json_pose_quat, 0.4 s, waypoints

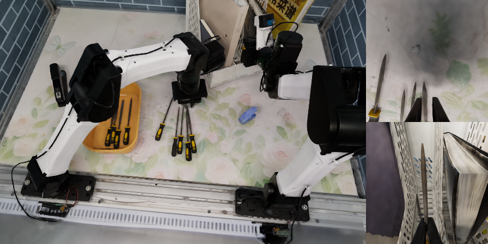R 483 -223 142, 88 40 -27, 41 -91 -2, 4. L 294 -51 32, -5 -1 -100, 20 -98 0, 16. Camera -96 -63 710, 43 3 -90, 9 -100 0
{"right": {"position": [0.483, -0.223, 0.142], "rotation": [0.135, -0.782, -0.159, -0.587], "gripper": 0.004}, "left": {"position": [0.294, -0.051, 0.032], "rotation": [0.001, 0.995, 0.100, -0.025], "gripper": 0.016}}

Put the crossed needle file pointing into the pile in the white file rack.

{"right": {"position": [0.484, -0.221, 0.117], "rotation": [0.129, -0.779, -0.162, -0.591], "gripper": 0.000}, "left": {"position": [0.297, -0.049, 0.024], "rotation": [0.002, 0.995, 0.100, -0.027], "gripper": 0.017}}
